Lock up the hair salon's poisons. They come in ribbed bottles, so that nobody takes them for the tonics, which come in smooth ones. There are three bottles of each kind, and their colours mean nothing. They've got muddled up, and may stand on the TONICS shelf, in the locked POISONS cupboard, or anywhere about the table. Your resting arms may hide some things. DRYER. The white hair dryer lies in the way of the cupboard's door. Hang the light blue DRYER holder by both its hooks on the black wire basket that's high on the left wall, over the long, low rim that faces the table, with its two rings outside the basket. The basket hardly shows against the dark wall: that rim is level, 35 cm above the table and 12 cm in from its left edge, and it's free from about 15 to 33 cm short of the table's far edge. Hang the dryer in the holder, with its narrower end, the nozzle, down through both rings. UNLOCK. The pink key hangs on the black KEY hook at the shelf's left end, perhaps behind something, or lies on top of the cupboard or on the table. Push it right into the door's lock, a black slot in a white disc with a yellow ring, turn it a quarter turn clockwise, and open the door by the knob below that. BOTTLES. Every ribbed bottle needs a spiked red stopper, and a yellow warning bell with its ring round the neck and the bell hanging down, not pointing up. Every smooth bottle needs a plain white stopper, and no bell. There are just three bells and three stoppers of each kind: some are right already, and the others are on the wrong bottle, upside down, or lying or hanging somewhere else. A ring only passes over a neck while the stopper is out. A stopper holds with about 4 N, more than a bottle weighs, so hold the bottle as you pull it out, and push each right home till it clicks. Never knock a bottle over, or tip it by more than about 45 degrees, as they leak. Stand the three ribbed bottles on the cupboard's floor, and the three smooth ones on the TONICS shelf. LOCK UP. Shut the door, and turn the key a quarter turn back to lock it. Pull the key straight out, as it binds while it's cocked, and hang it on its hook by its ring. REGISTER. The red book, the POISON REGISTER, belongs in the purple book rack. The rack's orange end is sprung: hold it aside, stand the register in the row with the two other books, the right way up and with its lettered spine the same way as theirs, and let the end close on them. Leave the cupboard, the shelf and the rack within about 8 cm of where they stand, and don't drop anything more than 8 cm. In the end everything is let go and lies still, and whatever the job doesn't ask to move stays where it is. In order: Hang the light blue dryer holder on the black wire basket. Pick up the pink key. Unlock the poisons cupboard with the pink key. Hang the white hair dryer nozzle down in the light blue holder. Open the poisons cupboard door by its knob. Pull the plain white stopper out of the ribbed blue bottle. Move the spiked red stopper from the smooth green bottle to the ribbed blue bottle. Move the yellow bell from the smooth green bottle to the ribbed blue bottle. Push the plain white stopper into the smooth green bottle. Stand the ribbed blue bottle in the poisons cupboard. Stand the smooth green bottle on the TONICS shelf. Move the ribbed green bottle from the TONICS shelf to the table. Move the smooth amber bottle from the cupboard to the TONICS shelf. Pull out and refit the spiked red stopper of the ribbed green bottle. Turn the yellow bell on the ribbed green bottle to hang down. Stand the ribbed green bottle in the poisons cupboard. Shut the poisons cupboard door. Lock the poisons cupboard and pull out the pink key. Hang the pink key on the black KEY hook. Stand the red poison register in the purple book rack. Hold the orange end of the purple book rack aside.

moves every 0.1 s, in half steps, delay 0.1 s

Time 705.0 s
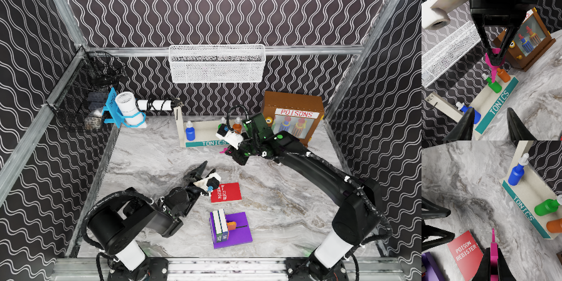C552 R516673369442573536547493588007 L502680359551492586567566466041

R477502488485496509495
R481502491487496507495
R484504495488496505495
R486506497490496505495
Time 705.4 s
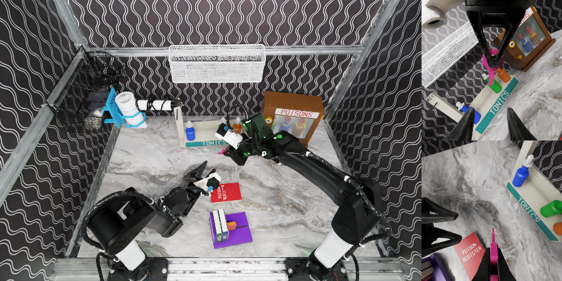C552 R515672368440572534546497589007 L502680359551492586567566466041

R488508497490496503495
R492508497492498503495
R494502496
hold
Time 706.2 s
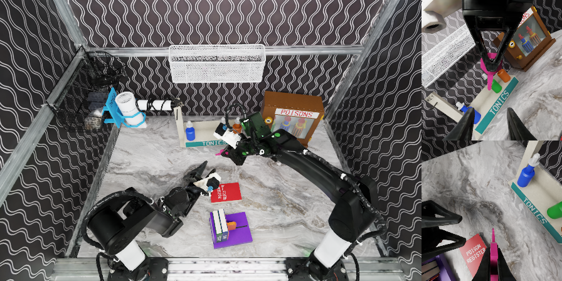C552 R513673368438572530545501589007 L502680359551492586567566466041

L509498515
L521494532500500502500
L530492544
L529494542500500504500
L523502534498500506500
L516508523497500508500
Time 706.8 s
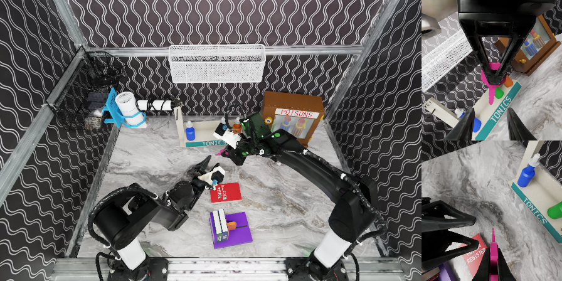C552 R513673368438572530545501589007 L507678365550491586567566468041

L514506521499502508500
L512506519498502506500
L514504521
L516504521
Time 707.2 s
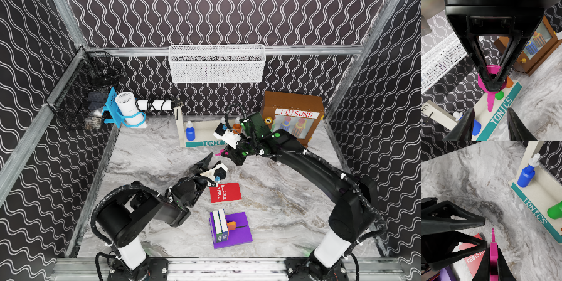C552 R513673368438572530545501589007 L508678368550492586566567467041

L516502521
L514502521500500506500
L511502515
L507504511
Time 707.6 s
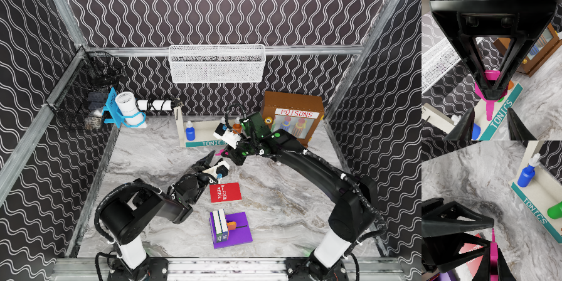C552 R513673368438572530545501589007 L510678370551492586566568467041

L505504508
L505504508
L505504508
L505502508
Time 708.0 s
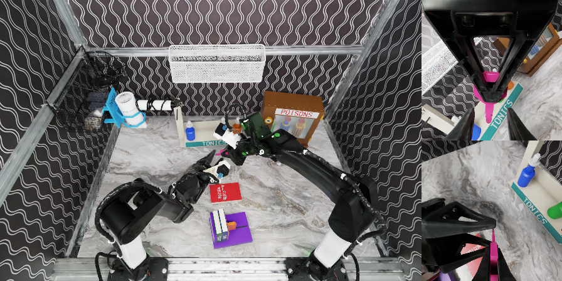C552 R513673368438572530545501589007 L510678371551493586565568467041

L502502506
hold
hold
hold
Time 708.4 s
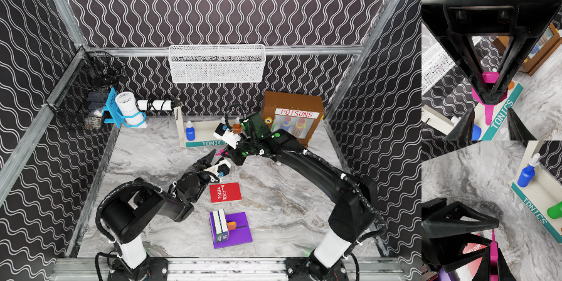C552 R513673368438572530545501589007 L510678371550493586565569467041

hold
L500500500500502500460
L500500500500500498460
L500500500500500498484
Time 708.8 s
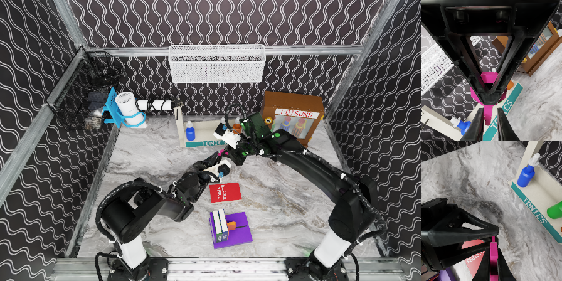C552 R514674368439573530546501589007 L510678371551493586564569467008

L502500498500500500493
L502500498500500500493
L502500498500500500493
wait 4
L474500520497492488493
L451498540496484478493
L449498540496482474493
R500496496 L428496550493476466493
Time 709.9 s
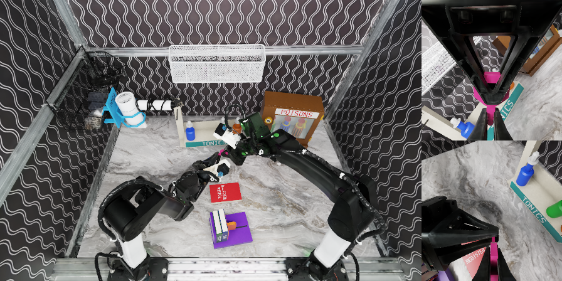C552 R513674369439573532546500589007 L510679373552492585565569467008

R501492492 L403494562489468457493
R503492490 L395492565488464455493
R507496483494496500529 L373498572484456449493
R514502477492496497529 L352502580481450443493
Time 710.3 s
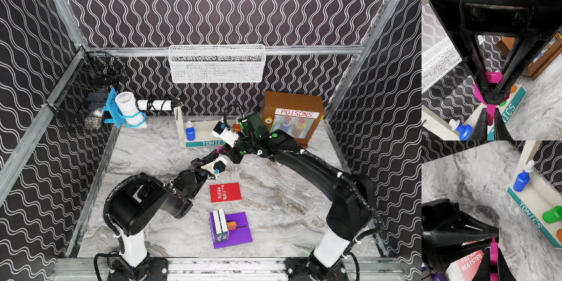C552 R511673371437570534546498589014 L506678376549488586572561468008

R516506475490496495520 L369504567484454455493
R515498483494498496500 L434492527495476466493
R511494489 L457484515501486466493
R507490493 L438484527501482462493
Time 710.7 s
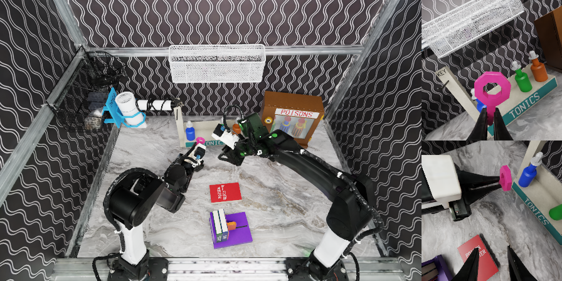C552 R512675367438573529544502590034 L488680386526489596588545481008

R504488500 L444486525501484468493
R514478497 L432482529501478464493
R522470494 L434482529501478460493
R541458485502498500500 L434486531500474454493
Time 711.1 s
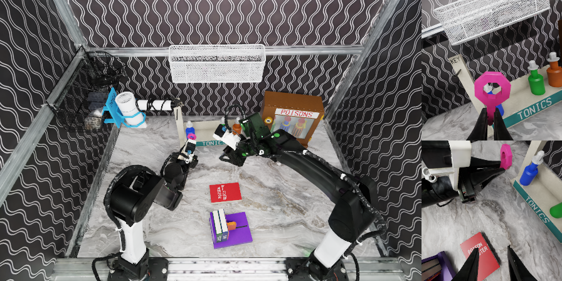C552 R514673366439573529544502590034 L479680391515488598595530489008

R552448476502496498500 L432490533498472452493
R544492470499484492514 L450494530497472456493
R530540470497474486514 L462498529495474460493
R514570475495474484507 L474504522493480468493
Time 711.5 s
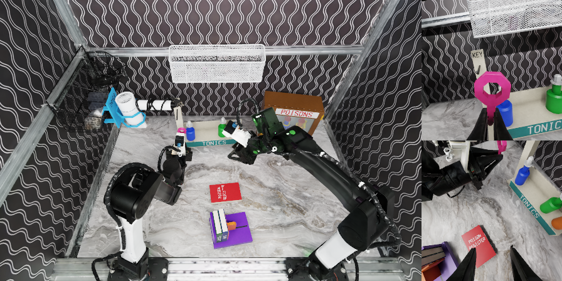C552 R522667363438573528539498592048 L471677397497486599600507504008

R512600473490470479512 L482510524492486481493
R512610475490468477512 L486512525493492489493
R511602481490472481506 L492510525496494494493
R514612479490470479512 L492510527
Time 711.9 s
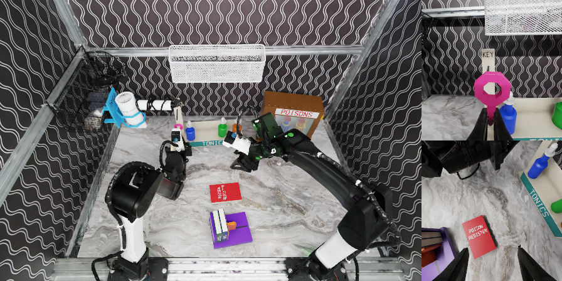C552 R524678359441579518525496597062 L470678400492488599600500508008

R516614477490468477512 L490508529
R512602479490470481506 L490506527
R514606477490470479512 L491504517
R516604475490470481512 L494504506
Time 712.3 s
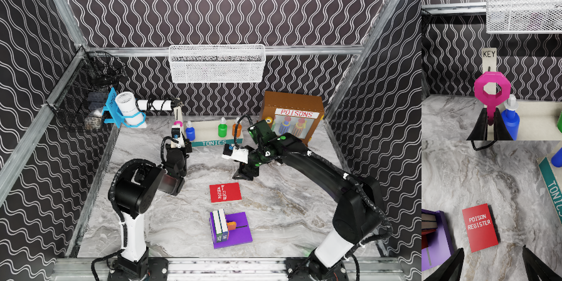C552 R525688358446583510513496599076 L469678404490489599600500510008

R516600475490472481506 L496506502
R513580481491480485500 L498504502
R511572483491482485512 L498504502
R513568483491484487512 L496504502
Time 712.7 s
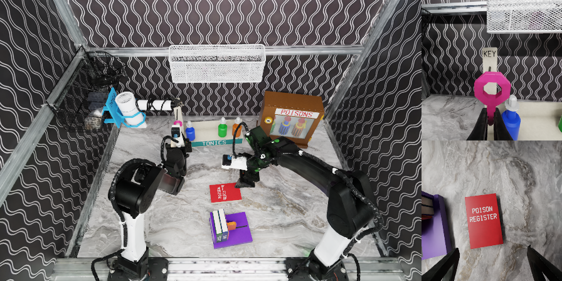C552 R527696355450586504501496600087 L469678404490489599600500510008

R513570481491486485506 L498502502
R515570481489488485500
R513564483491490485500
R515560485491492485500
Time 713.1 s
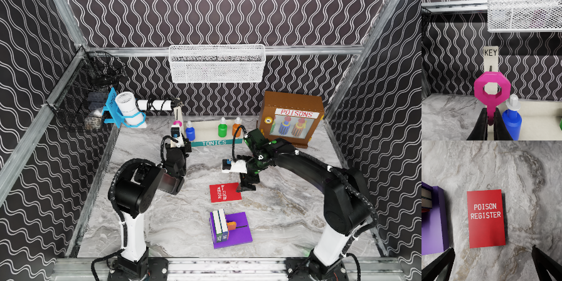C552 R527700354452588500494497600093 L468679404490490599599500510008

R515560483491492485500
R515560485491492485500
R517562483491494485500
R515556485491496487500
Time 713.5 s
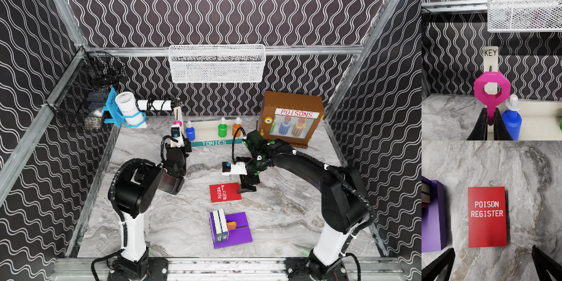C552 R528703354454589498490497599093 L468679404490490599599500510008

R515550485491498487500
R511544489491498489500
R511542489491500489500
R511542489491500489500
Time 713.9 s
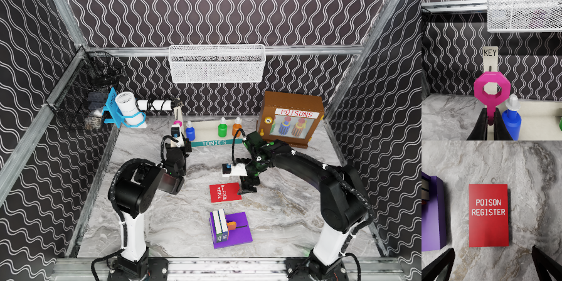C552 R528704354454589498490497599093 L468679404490490599600500510008

R511540489491500489500
R509536489491500491500
R507524491496500494500
R504508494
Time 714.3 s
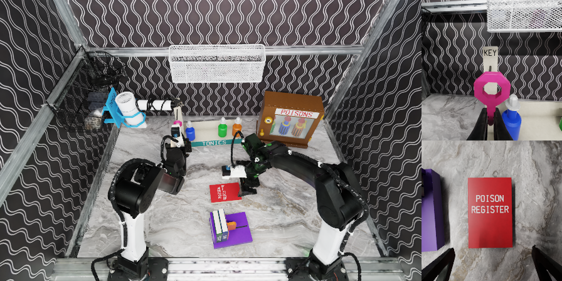C552 R529709353458591495490501599093 L468679404490490599600500510008

hold
R498496500
R496494500
R498496500
R498496500
R498496500
R500496500
hold
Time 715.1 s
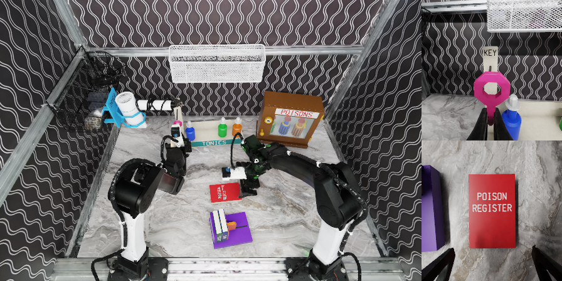C552 R529710353458591495490501599093 L468679404490490599600500510008

hold
hold
R500496500
R500496500
R500496500
R500496500
R500496500
R500496500
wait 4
L496500506
L495498512498500498493
L495498512
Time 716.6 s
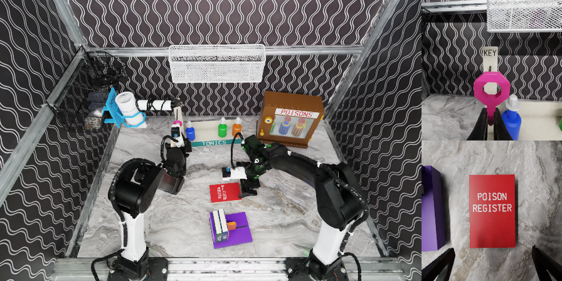C552 R529709353458591495490500599093 L469678405490490599600500510008

L493500515
L493502515496498498493
L493504515
L493506517
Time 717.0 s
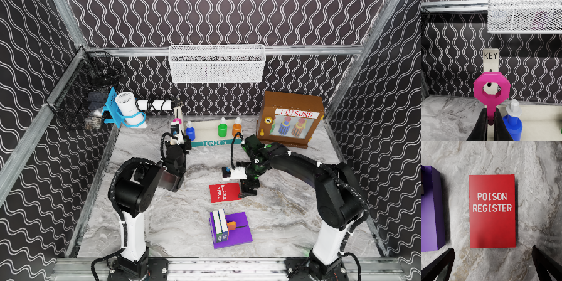C552 R529709353458591495490500599093 L468677407490490599599499510008

L493510517
L495510514
L495508514
L495508516
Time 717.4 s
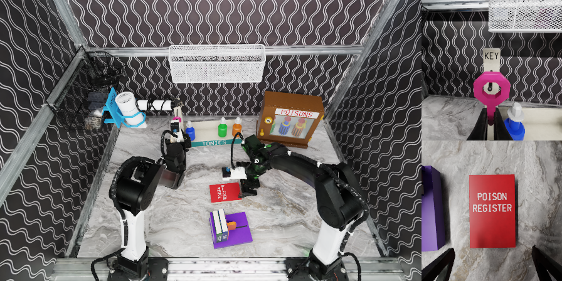C552 R529709353458591495490500599093 L468678410489491599599499511008

L495506514
L495508514
L495510516
L497508514
